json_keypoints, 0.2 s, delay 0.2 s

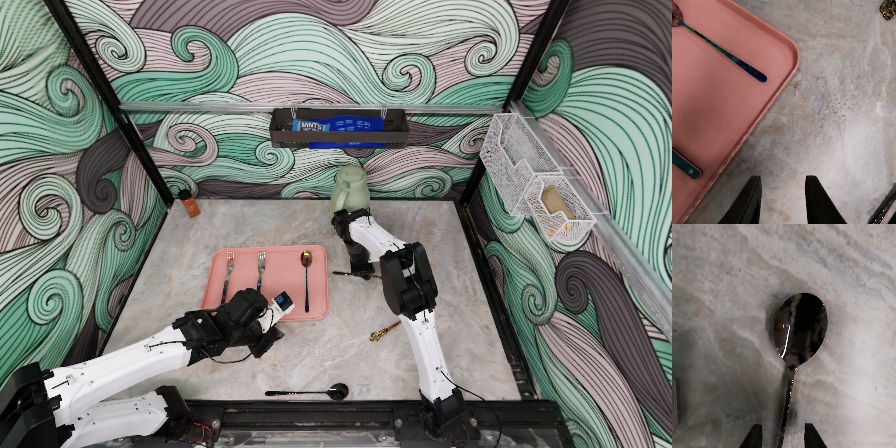R 404 -165 23, -2 -28 -96, -100 -4 3, 33. L 191 87 94, 36 -43 -83, -78 -62 -1, 33. Camera -116 -58 877, 65 -1 -76, -1 -100 1
{"right": {"points": [406.3, -132.1, 138.7, 430.7, -164.3, 22.7, 378.2, -166.2, 24.0]}, "left": {"points": [148.5, 138.1, 194.1, 170.6, 70.4, 94.0, 211.7, 103.2, 94.7]}}

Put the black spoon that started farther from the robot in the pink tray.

{"right": {"points": [407.5, -131.5, 134.5, 432.8, -162.4, 18.2, 379.4, -163.6, 19.2]}, "left": {"points": [100.9, 121.3, 181.0, 93.5, 53.5, 78.8, 144.0, 68.4, 78.8]}}
